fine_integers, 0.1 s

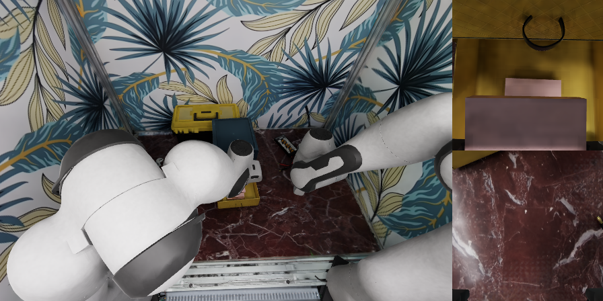R 380 -252 121, 0 -1 -100, 96 -29 0, 78. L 362 12 117, 12 2 -99, 9 -100 -1, 75. Camera -67 64 872, 63 -2 -78, -1 -100 1
37954,-25158,12130,25143,18740,-88,7752,36202,1165,11663,-31210,-1421,-1877,7532

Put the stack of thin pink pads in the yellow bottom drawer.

37958,-25151,12120,25142,18740,-89,7763,37037,377,8709,-31303,-1266,-1981,6939
